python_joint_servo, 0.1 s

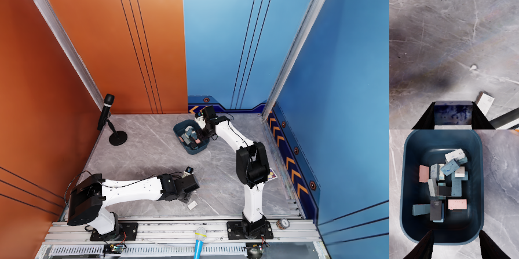R joints 21 115 97 -44 -6 -9, 459 -108 130, 42 27 -87, 53 -85 -1, 57. L joints -70 95 62 -40 -14 -41, 158 -8 64, 33 -17 -93, -44 -90 1, 43. Camera -126 -61 874, 64 0 -76, -1 -100 -1
right.servo_j([0.374, 2.004, 1.699, -0.764, -0.108, -0.160])
right.gripper.move(0.057)
left.servo_j([-1.217, 1.661, 1.076, -0.692, -0.242, -0.723])
left.gripper.move(0.043)

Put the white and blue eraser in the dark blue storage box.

right.servo_j([0.314, 1.722, 1.373, -0.752, -0.142, -0.248])
right.gripper.move(0.063)
left.servo_j([-1.093, 1.572, 1.265, -0.901, -0.185, -0.494])
left.gripper.move(0.031)
